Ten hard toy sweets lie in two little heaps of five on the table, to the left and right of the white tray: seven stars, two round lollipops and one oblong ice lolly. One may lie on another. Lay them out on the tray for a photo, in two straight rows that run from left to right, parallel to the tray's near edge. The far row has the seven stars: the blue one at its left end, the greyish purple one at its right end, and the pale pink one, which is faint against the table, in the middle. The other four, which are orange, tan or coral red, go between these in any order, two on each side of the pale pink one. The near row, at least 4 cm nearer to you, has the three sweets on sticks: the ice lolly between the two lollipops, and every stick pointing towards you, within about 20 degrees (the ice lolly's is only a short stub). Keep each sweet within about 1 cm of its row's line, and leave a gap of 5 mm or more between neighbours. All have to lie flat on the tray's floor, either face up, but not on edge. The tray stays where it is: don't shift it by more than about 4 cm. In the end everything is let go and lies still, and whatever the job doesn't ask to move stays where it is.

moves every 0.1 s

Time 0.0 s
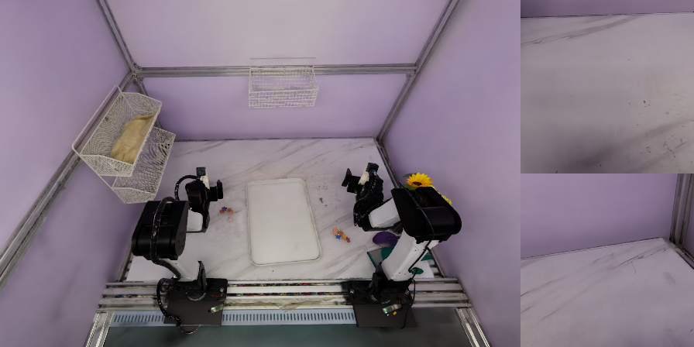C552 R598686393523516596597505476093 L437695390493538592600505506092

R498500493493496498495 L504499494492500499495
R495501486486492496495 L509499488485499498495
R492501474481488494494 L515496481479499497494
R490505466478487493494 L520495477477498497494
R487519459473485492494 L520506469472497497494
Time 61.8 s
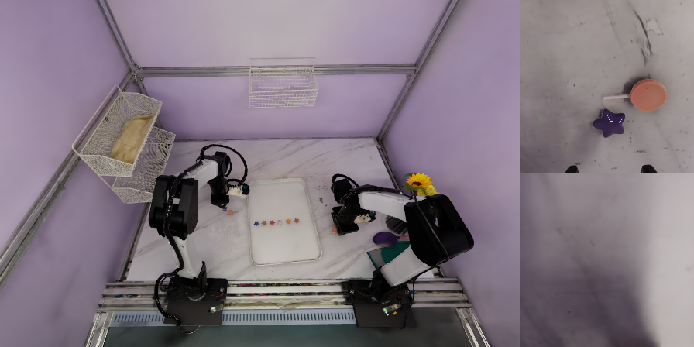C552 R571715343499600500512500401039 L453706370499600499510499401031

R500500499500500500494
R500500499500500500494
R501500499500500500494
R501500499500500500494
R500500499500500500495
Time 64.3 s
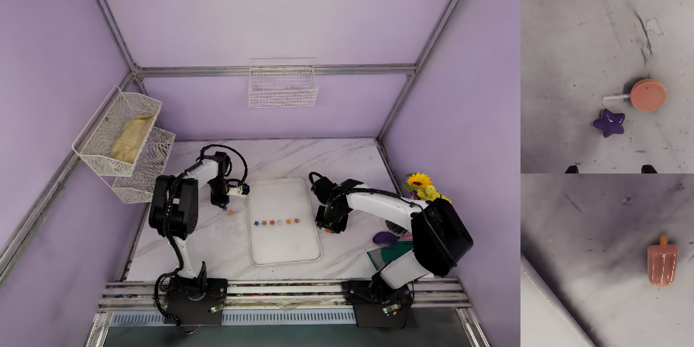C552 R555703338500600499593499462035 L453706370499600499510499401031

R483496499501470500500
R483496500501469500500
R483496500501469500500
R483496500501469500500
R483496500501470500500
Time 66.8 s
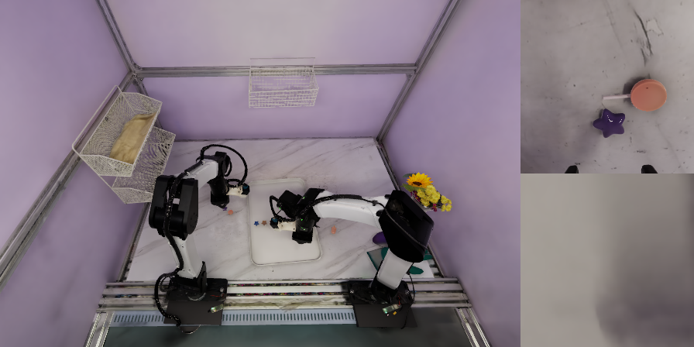C552 R531707332502600498521502598035 L453706370499600499510499401031

R489507504502476502500 L501516500
R489508503501481502500 L500521500
R491508503501485502500 L500520498
R493508502501490502500 L500518498
R494508501501493501500 L500515499
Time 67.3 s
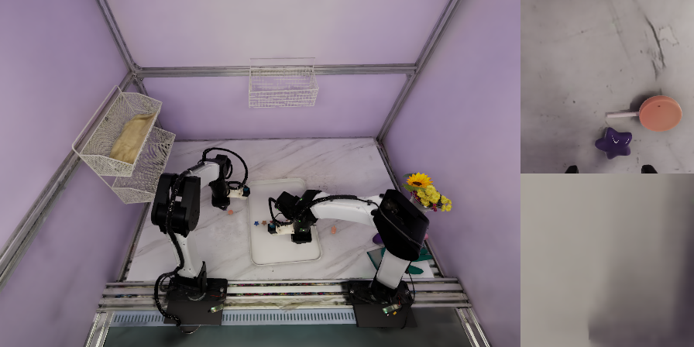C552 R529709333501600499504501600035 L454711370499600500510500401031

R496509500501495501500 L500515498
R497509500500496500500 L500515497
R497509500 L500515496
R496508501 L499515496
R497506501 L499512496
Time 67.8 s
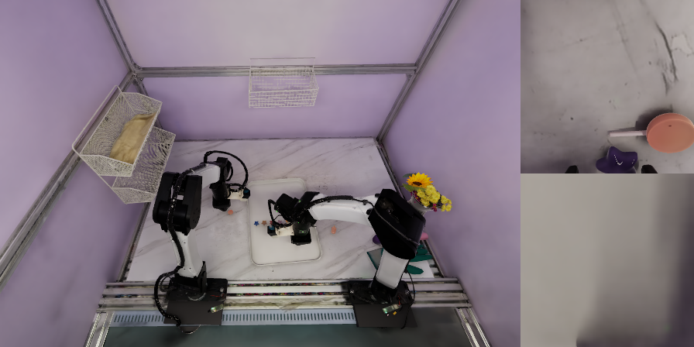C552 R529712332502600499502501600035 L454714371499600500510500401031

R498504500 L499509496
R498503500 L500506497
R498503500 L500506496
R498502500 L499506495
R498502500 L499506495
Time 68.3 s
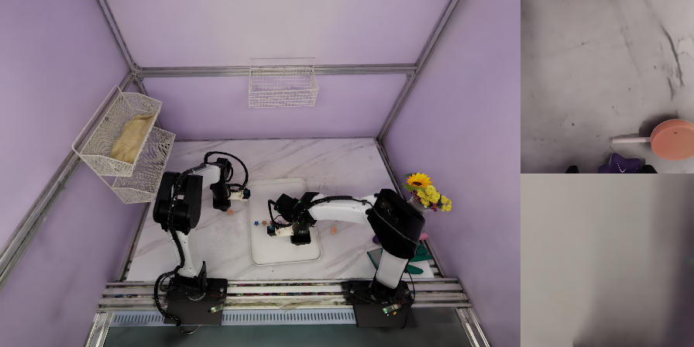C552 R528713333501600499501501600035 L454715371499600500510500401031

R498502500 L499505495
L499503497
hold
L500502499499500501495
L500502499499500501495
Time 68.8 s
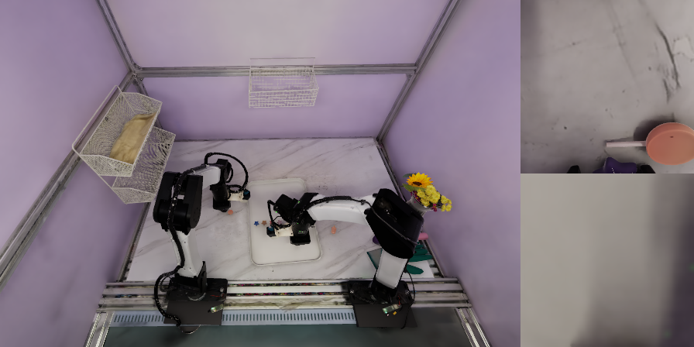C552 R528713333501600499500501600035 L454716370499600500510500401028

R500500500501501500514 L500502498499500501494
R500500500501501500509 L500501498499500501494
L500501498499500501494
L499502498499500500494
L499501498499500500494
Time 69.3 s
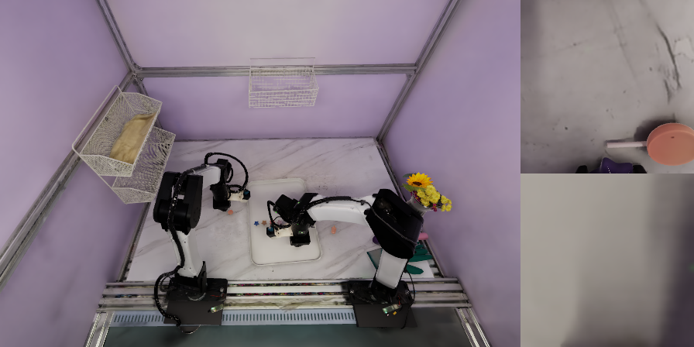C552 R528713333501600500499500600045 L454716370499600500510500401021

L500501498499500501495
L500501498499500500495
L499501498499500500507
L499501498
L499501498
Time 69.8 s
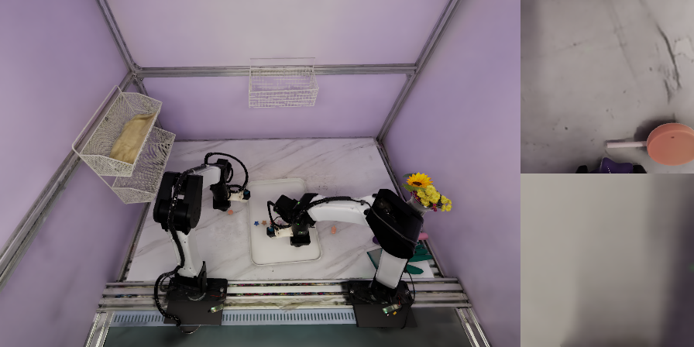C552 R528713332501600500500500600045 L454716370499600500510500401021

L500501498
L500501498
L500501498
L500501498
L500501498
R500485500 L500501498
R500471500 L499501498
R501465500500506501500 L500501498
R502463501500512501500 L500501498
R510475499499519500500 L500501498
R518485497498524499500 L500501498
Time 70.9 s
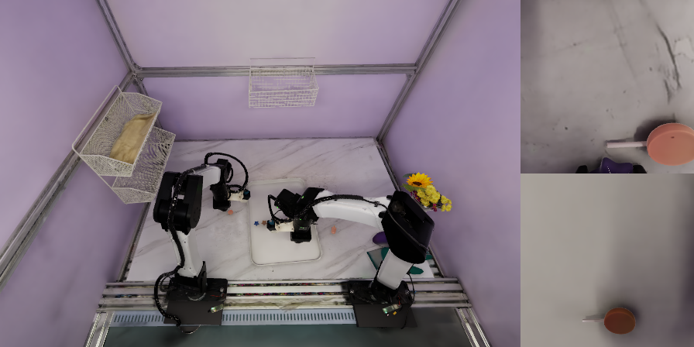C552 R528704333499600501510499599045 L454716370499600500510500401021

R525491496498527498500 L500501498
R531494496498529498500 L499501498
R534496496499529499500 L499487498
R534497496499529499500 L499473498
R532497496499529500500 L502466498
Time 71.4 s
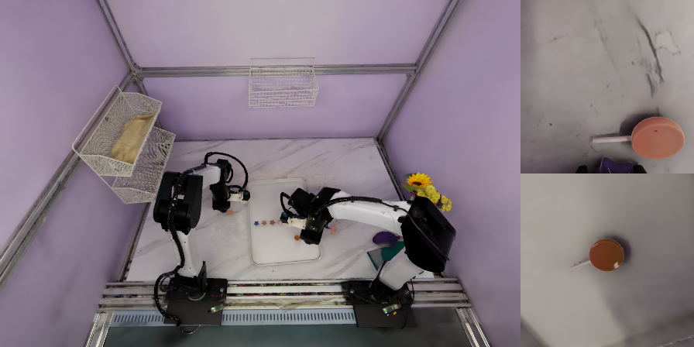C552 R540702331500600500543500590045 L453715368498600496510496401021

R530497498499529500500 L505461503
R530498497499529500500 L519463505505500499500
R531499497499529500500 L531466503506500499500
R528499497499526500500 L542471502507499499500
R524499497499523500500 L545474502507498499500
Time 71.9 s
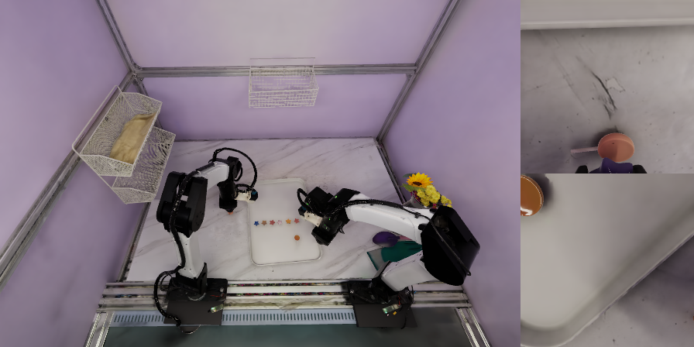C552 R551702330500600500571500570045 L463710365497600493506493400021

R521499497499521500500 L546475503507496498500
R515500497499515499500 L532477507507495498500
R515499497499514499500 L532480507507495498500
R516500497499515500500 L536483505506495498500
R520500497499518500500 L543485503505495498500
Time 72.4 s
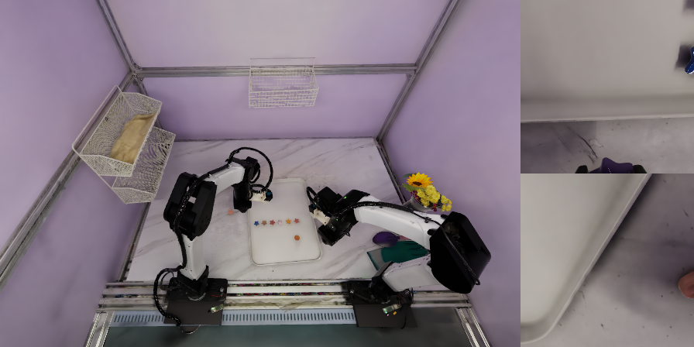C552 R557702329500600500584500555045 L477706363496600496507496400021

R516499497499514500500 L535487504505496498500
R515499497499514500500 L534488504504496498500
R516500497499514500500 L536487503504495498500
R520501496498517500500 L545487504505496497500
R515500497498513500500 L537487503505497497500
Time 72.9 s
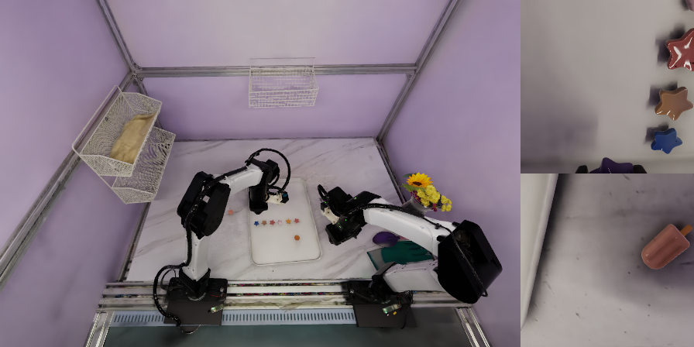C552 R564703328500600501592500538045 L492706361496600496506497400021

R515500497498513500500 L536487502504496497500
R516500496499514500500 L537487503504495497500
R519500495499517500500 L545487503504496497500
R514500496499513500500 L537488502504497497500
R513500497498513500495 L537488501503497497500
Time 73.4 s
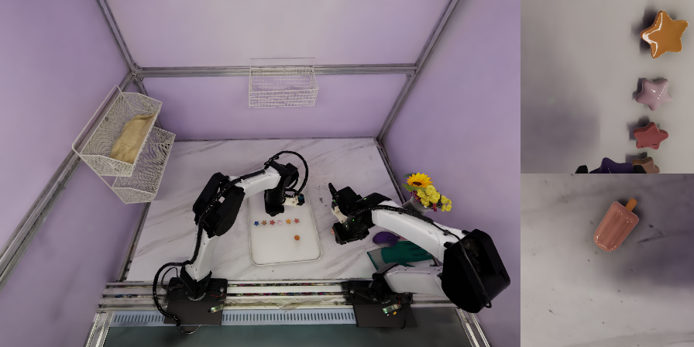C552 R569703328500600501598500522044 L505707358495600497506497400021

R513501496498514500495 L538488501503496497500
R515501496498517500494 L546488502503496497500
R511500496498513500494 L537488501503497497500
R510500496498514500494 L537489498503497497500
R510501496498515500494 L536488498502496497500
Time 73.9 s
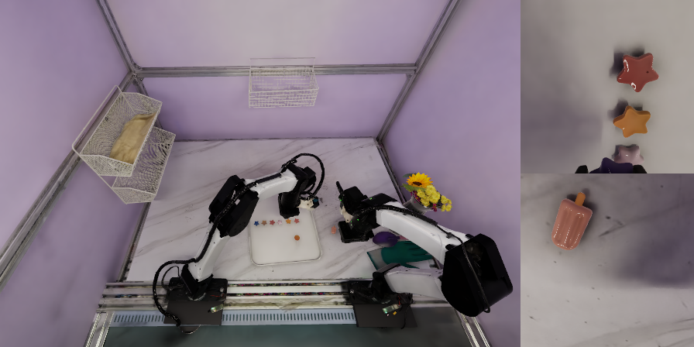C552 R574703328500600501600500505033 L519707356495600497507498400021

R511501496498516500494 L540488500503496497500
R509501496499513500495 L533489500503497497500
R507501496499513500500 L527489498502497497500
R507501496499513500500 L522489500502497497500
R507500498499514500500 L523488502502497497500
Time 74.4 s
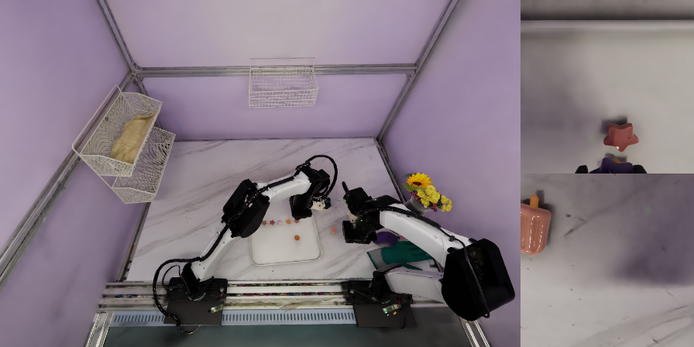C552 R577704327500600501599500489028 L529708355495600498508498400021

R506500498499512500500 L522489502502497497500
R505500498499510500500 L519489500502498497500
R504500498499508500500 L514488501502498497500
R504500498499509500500 L512488502502498496500
R504501498499511500500 L514489503503498496500
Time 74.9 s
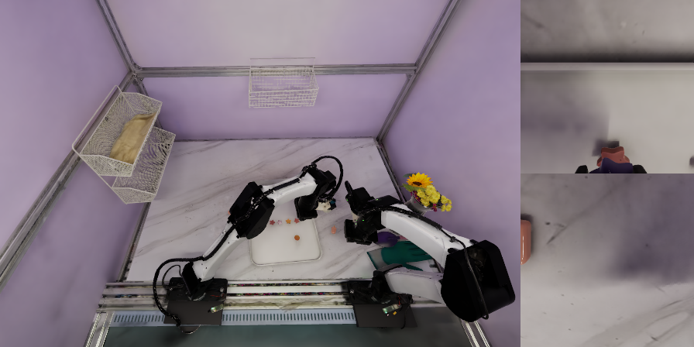C552 R578704327500600501598500478028 L533708354494600498509498400021

R504501498499513500500 L516490503503498496500
R504501498499514500500 L517491502502499496500
R503500499499512500500 L515490502502499496500
R502500499499508501500 L511489503502499496500
R502500499499505501500 L509488503502499496500
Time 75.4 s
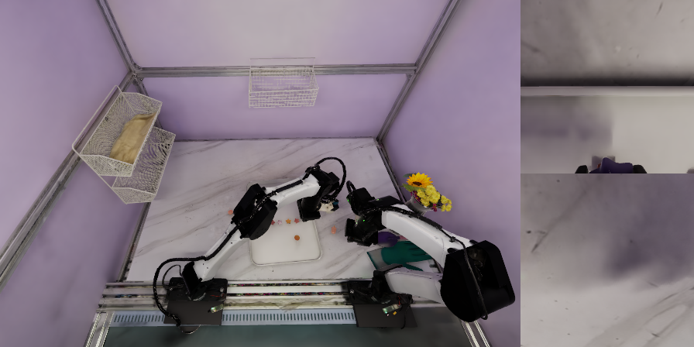C552 R579704326500600500594500466028 L536709354494600498509498400021

R502500499499503500500 L508487504503499496500
L509487504503499495500
L509487504503499495500
L509488504503499495500
L509488504503499495500
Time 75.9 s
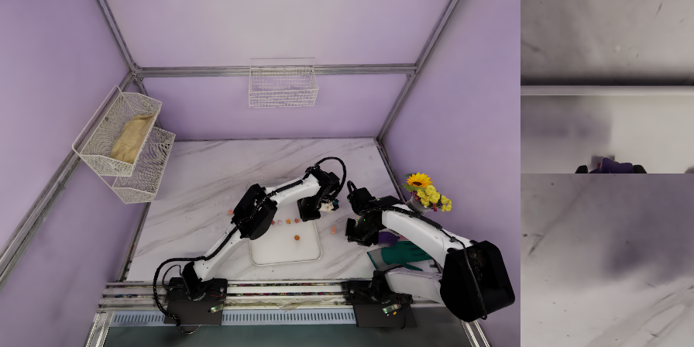C552 R579704326500600500593500464028 L536709354494600498509498400021

L508489504502499496500
L506490504502499496500
L504492502501499497500
L501496500
L500496500
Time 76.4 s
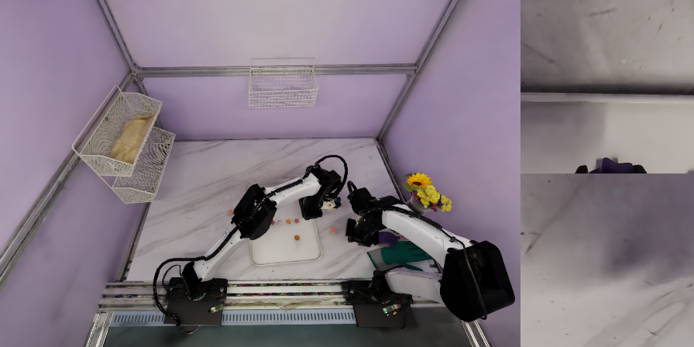C552 R579704326500600499593500464028 L538707354497600499510500401021

L499496500
L499496500
L499496500
L499497501
L499497501
L499498500
hold
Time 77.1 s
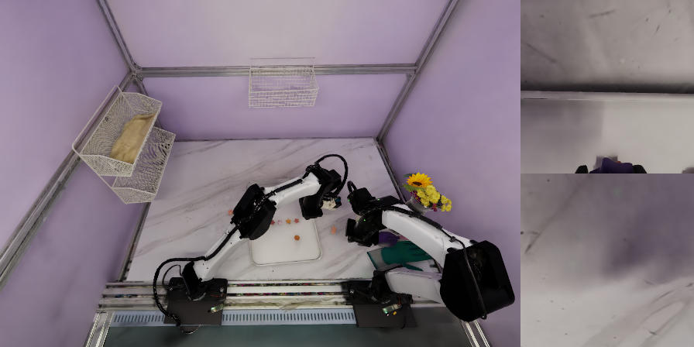C552 R579704326500600499593499464028 L538706354498600499510500401021

hold
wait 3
L499508500
L499513500
L499514500
L501514501
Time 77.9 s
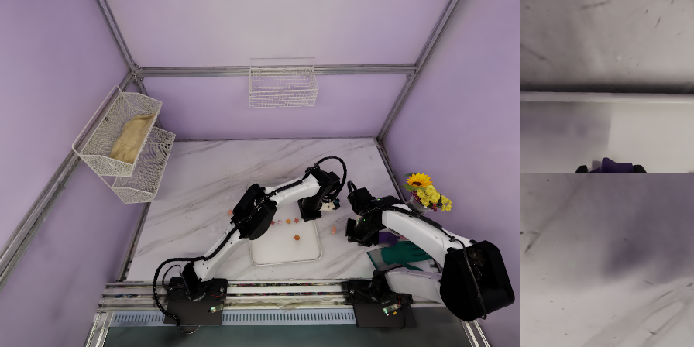C552 R579704326500600499593499464028 L537709354496600498510499401021

L503512502
L504511502
L504511503
L504511503
L502512502
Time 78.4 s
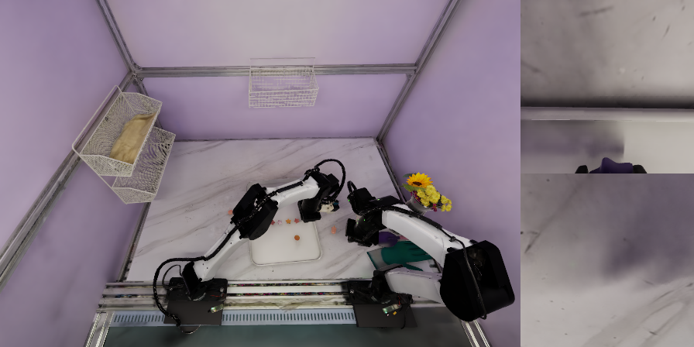C552 R579704326500600499593499464028 L538712354497600499510499401021

L502510501
L502508502
L503505502
L502505502
L501505501
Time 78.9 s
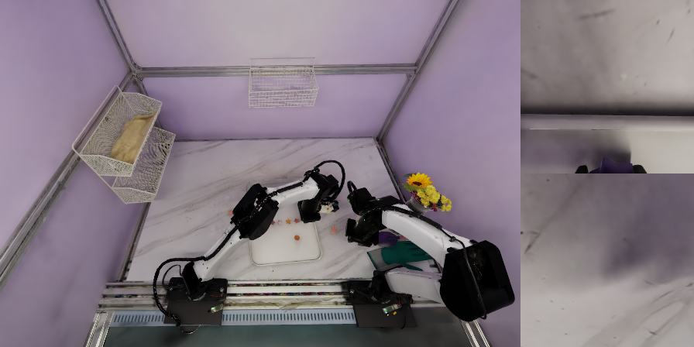C552 R579704326500600499593499464028 L538713354498600499510499401021

L501505501
L501505501
L500504500
L500504500
L499504500500501501514
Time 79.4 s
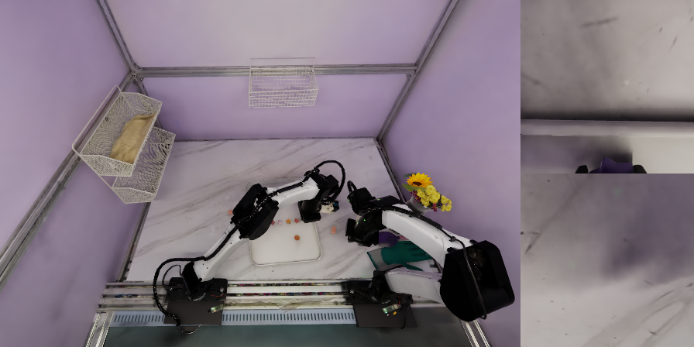C552 R579704326500600499593499464028 L538714354499600500510500401023

L499503500500501501509
L499503500
L499503500
L499503500
L499503500
L499503500
L499503500
L499503500
L499503500
L499503500
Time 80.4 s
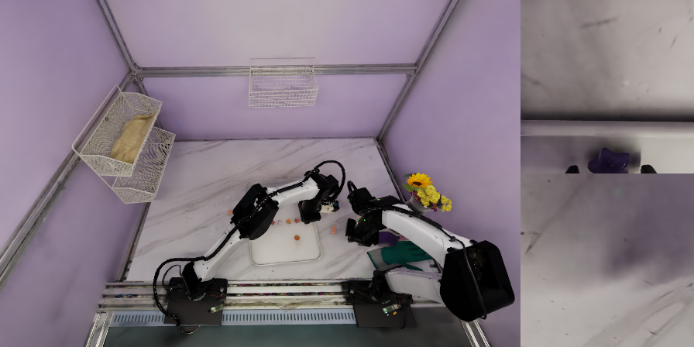C552 R579704326500600499593499464028 L538714354499600500510500400030

L499503500
L499503500
L499503500
L499502500
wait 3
L500485500
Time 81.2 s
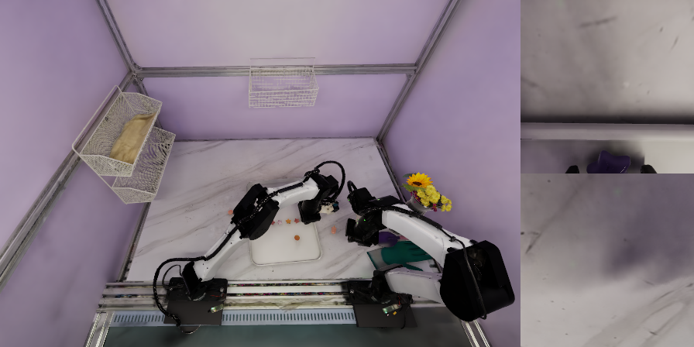C552 R579704326500600499593499464028 L538714354498600499510500400030

L500470500
L500464500
L498461500500505500500
L492464498499510501500
L477475498499514502500
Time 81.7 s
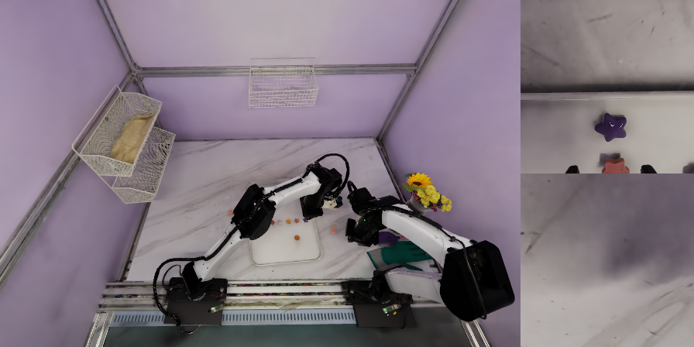C552 R579704326500600499593499464028 L539705355498600500504500400030

L465484500500516501500
L454487503500515500500
L456480512503513495500
L463476518506512491500
L476478516506510491500
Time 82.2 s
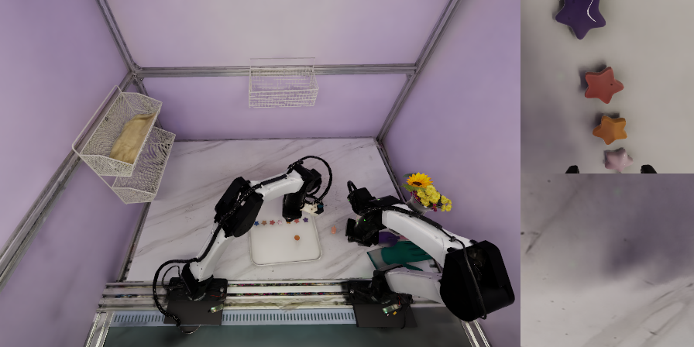C552 R579704326500600499593499464028 L519706354492600495489494401030

R494498507 L477482514506510492500
R488496514 L474486513505511493500
R483495520 L464488511504511495500
R485496516 L471484512504509494500
R484499517 L472483513505509494500
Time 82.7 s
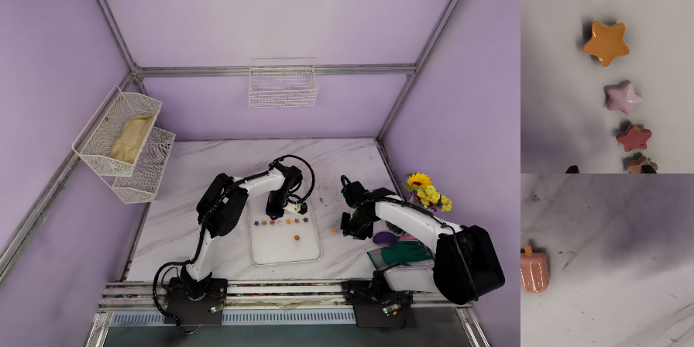C552 R575703332500600498593499464028 L505707357493600495479494403030

R483500520 L470485512505510494500
R479501524 L463487510504511495500
R482501520 L470487510504509495500
R485502515 L471487511505510495500
R488503512 L469488510505511495500
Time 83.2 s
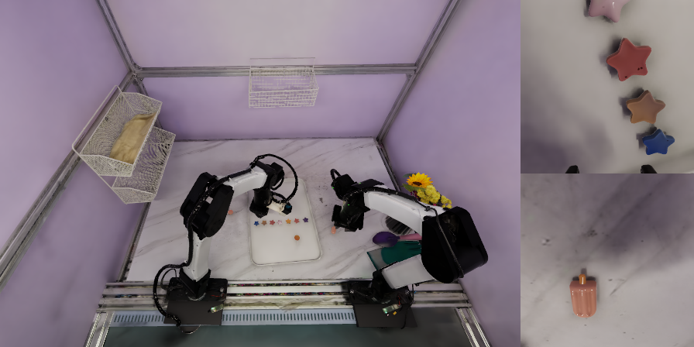C552 R570703339501600498593499464028 L491707359495600496469494405030

R489504511 L462489510504512496500
R490503510 L469487510504510496500
R493502506 L470488510505511496500
R495501503 L468489508505512496500
R496501501 L464490508504511497500
